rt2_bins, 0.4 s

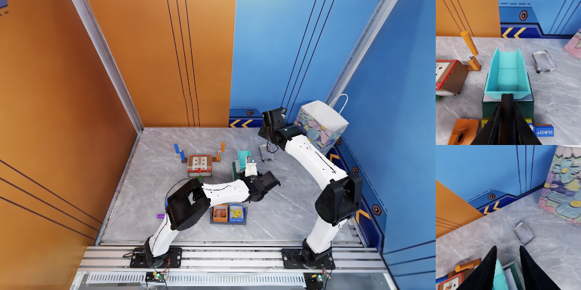R 483 -180 262, 76 -12 -64, -34 -91 -23, 35. L 342 -82 123, 85 4 -53, 5 -100 0, 18. Camera -124 54 879, 64 1 -76, 1 -100 0

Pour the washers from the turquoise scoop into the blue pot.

0 128 128 128 128 128 128 156 128 128 128 128 128 128 255
